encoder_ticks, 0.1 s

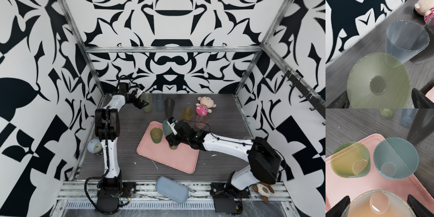R joints 52 88 54 -13 10 10, 278 2 130, 55 43 -72, 62 -79 0, 80. L joints 0 127 104 -28 41 38, 556 200 129, 47 -64 -61, -79 -61 3, 89. Camera -146 61 896, 63 0 -78, 0 -100 0
2643,3054,2664,1902,2160,2159,80,2045,3498,3229,1731,2513,2477,89

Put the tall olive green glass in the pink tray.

2645,3053,2660,1914,2160,2157,74,2015,3550,3297,1773,2493,2435,90
